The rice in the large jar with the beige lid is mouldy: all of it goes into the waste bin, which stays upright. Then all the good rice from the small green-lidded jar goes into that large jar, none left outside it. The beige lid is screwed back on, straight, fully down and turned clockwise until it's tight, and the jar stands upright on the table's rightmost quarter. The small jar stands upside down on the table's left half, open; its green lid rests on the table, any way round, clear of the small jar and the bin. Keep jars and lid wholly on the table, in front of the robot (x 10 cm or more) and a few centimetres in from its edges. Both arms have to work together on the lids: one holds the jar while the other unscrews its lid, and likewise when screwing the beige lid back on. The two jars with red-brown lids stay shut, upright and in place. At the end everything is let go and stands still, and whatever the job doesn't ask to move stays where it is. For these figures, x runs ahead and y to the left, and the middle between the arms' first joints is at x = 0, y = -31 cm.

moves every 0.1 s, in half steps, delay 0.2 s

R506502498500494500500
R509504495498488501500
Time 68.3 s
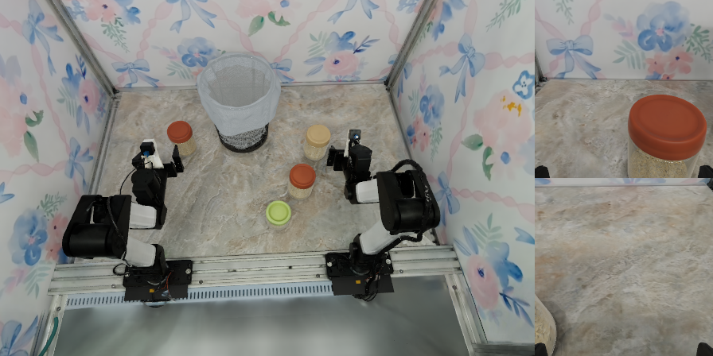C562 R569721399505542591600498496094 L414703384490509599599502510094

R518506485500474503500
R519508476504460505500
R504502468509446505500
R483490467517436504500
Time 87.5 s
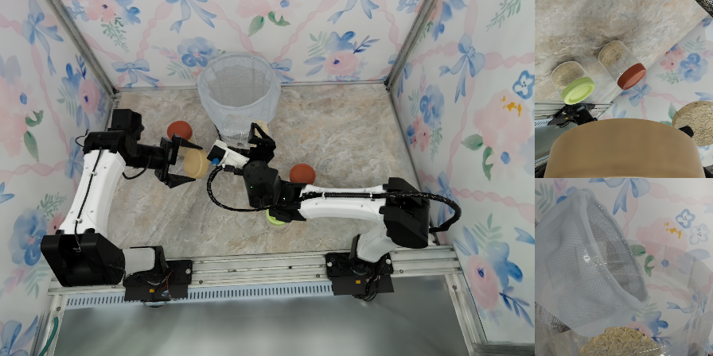C562 R486661369479505598549414515082 L452678354580557519527438574086

R511462548490516485490 L474556472487508529490
R508480559486516480490 L476568468486508530490
R503478563486516480490 L477572467484508531490
R506478576487516485490 L475586461480510535490
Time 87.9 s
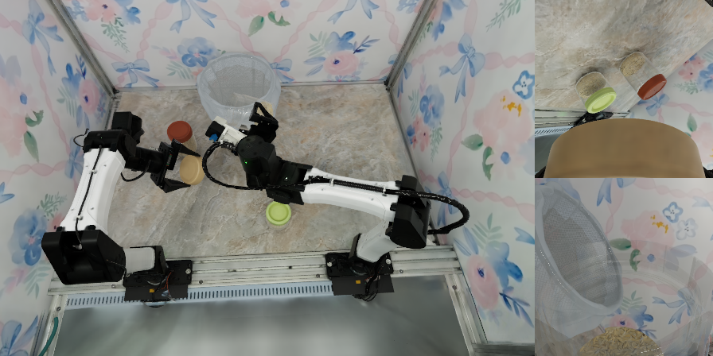C562 R488649376486509599547413514082 L449683351574566515535443574086

R503484578486516483490 L473596458479514541490
R497498562488512486490 L478580461481512534490
R500506568487512487490 L471584459481512537490
R503508573487512487490 L464586457484514540490
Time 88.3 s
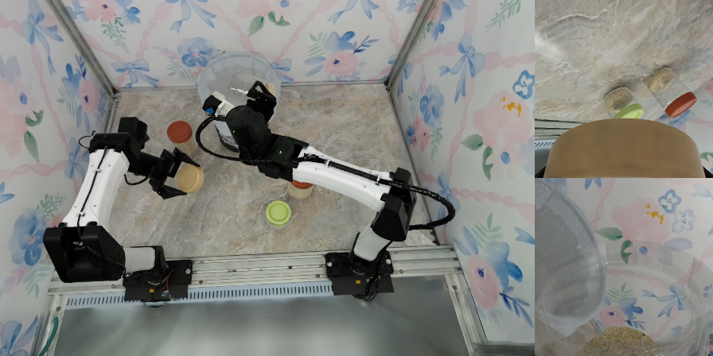C562 R489643387496514599543411514082 L446692348565575509545452575086

R505500590488514489490 L458598449480516545490
R511502598489518491490 L452602446477518548490
R514508598491518489490 L448600447479518549490
R511510595492516491490 L445598447479518549490
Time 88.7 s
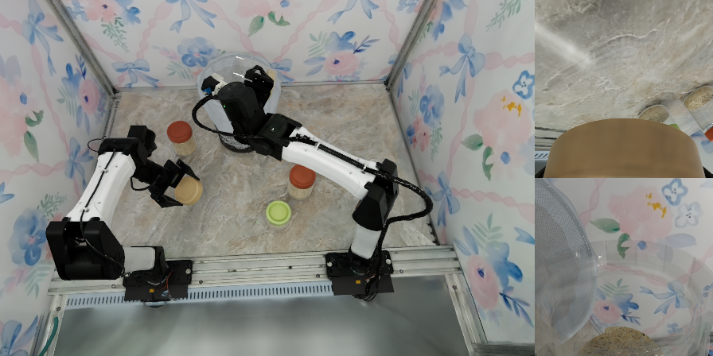C562 R490641398503518598540410516082 L443703343553585499556465575086

R513512593494516490490 L446598448480518551490
R514510592495516488490 L446596451481520549490
R514512579492510475490 L454596460483516543490
R514514567491506461490 L459594467488512536490
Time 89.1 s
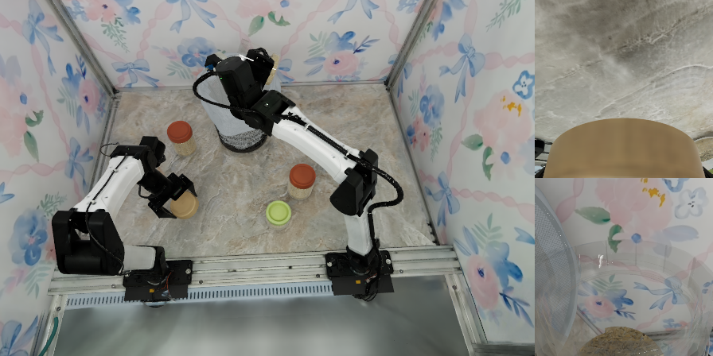C562 R492640413513520597539409514082 L437716337536593487567484572086

R511516541489500452490 L469576476493508526490
R506516523488496448490 L477558482495506519490
R504514515488494448490 L481544490497504515490
R503512513488492448490 L484542487496504514490
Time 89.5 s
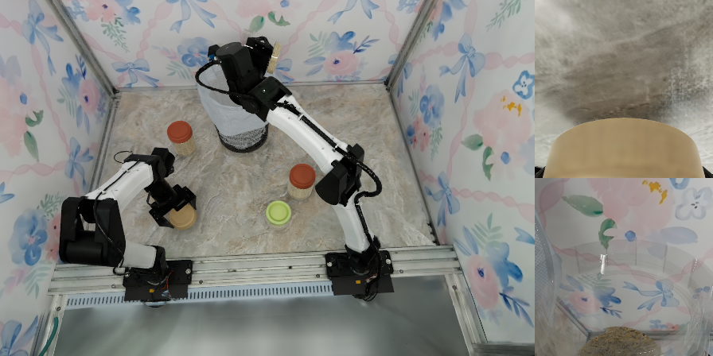C562 R493640421518521596527405515082 L434728333524595481572496569086

R502510514485490435490 L485538479495504512490
R502510514483486420490 L486534477493502511490
R502510514481484412490 L488526476493502511490
R502512514480484405490 L488520476493502511490
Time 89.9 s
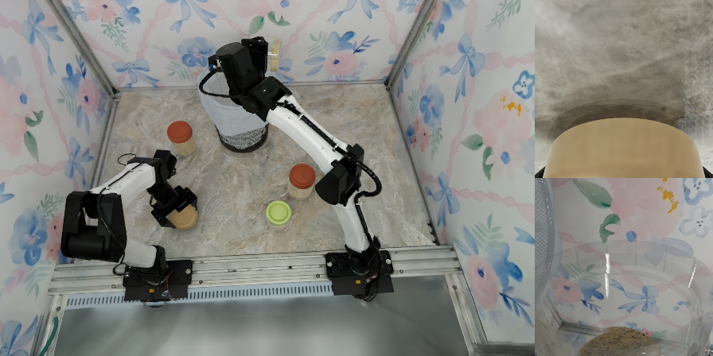C562 R493641421518521596501402522082 L433733335523596483572495569086

R502512514480484407490 L485516473492502512514
R502512514480484410490 L487514472491502511508
R502512514485488429490 L484508472491502511506
R500512513489492449490 L485502473491502511500
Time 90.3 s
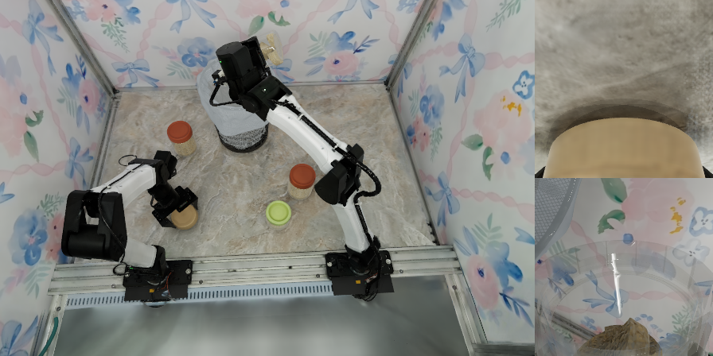C562 R493641421519522596459413528082 L434734335523596484572494569089

R502512514494496468490 L486478480491504511500
R502512514496498480490 L489456483492504509500
R500514513497500487490 L511440488498508510500
R502514512498502491490 L534436487502512509500
